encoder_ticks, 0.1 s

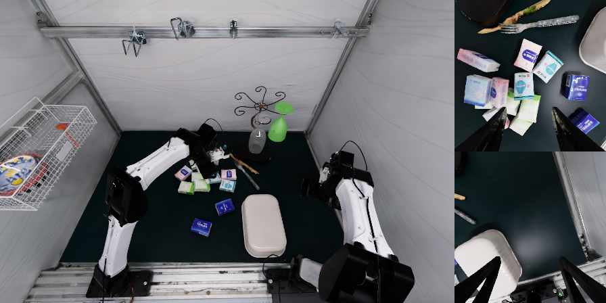R joints -23 74 63 -64 -3 1, 244 -400 158, 24 -6 -97, -40 -92 -4, 89. L joints -35 128 120 -67 8 29, 396 3 127, 13 -26 -96, -91 -42 -1, 67. Camera -55 -60 793, 64 -1 -77, -2 -100 0
1782,2890,2762,1320,2017,2058,89,1645,3503,3416,1287,2134,2382,67

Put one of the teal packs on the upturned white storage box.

1775,2876,2766,1325,2044,2051,89,1649,3529,3430,1295,2112,2399,68
